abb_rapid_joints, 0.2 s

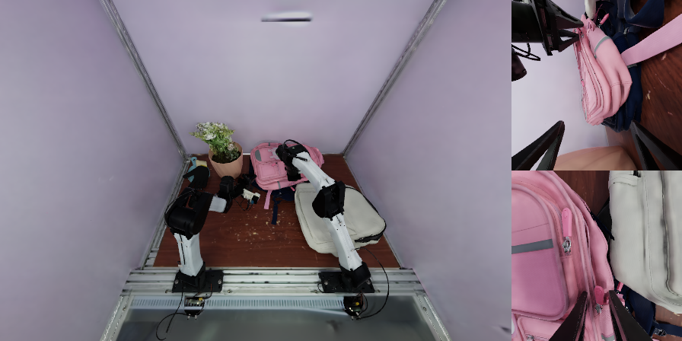R joints 26 146 147 -88 24 115, 476 -156 102, 20 -35 -91, -98 -3 -20, 26. L joints -17 114 49 48 31 99, 445 84 96, 64 -72 -26, -18 19 -96, 84. Camera -51 61 790, 64 1 -77, 0 -100 -1
T_ROB_R: MoveAbsJ [26.1,145.7,146.6,-88.3,24.3,114.6], vmax, fine, tool0;
T_ROB_R: g_MoveTo 25.9;
T_ROB_L: MoveAbsJ [-16.9,114.3,48.5,48.0,30.5,99.4], vmax, fine, tool0;
T_ROB_L: g_MoveTo 84.3;

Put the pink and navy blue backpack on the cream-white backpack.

T_ROB_R: MoveAbsJ [18.9,136.0,130.3,-76.2,5.3,107.9], vmax, fine, tool0;
T_ROB_R: g_MoveTo 26.2;
T_ROB_L: g_MoveTo 85.6;
